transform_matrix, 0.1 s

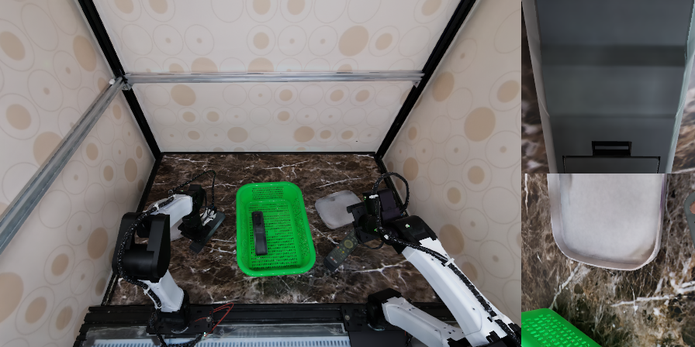R 253 -255 191, 58 4 -81, -77 -29 -57, 72. L 260 290 35, -7 4 -100, -50 -87 0, 38. Camera -129 65 881, 65 -1 -76, -1 -100 1
right matrix: 0.258 -0.771 0.582 0.253 -0.956 -0.292 0.036 -0.255 0.142 -0.565 -0.813 0.191; gripper: 0.072
left matrix: 0.862 -0.501 -0.072 0.260 -0.500 -0.865 0.038 0.290 -0.081 0.004 -0.997 0.035; gripper: 0.038

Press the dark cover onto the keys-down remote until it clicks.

right matrix: 0.259 -0.771 0.582 0.253 -0.955 -0.293 0.037 -0.255 0.142 -0.566 -0.812 0.191
left matrix: 0.865 -0.501 0.012 0.270 -0.501 -0.865 0.018 0.286 0.002 -0.022 -1.000 0.054; gripper: 0.037
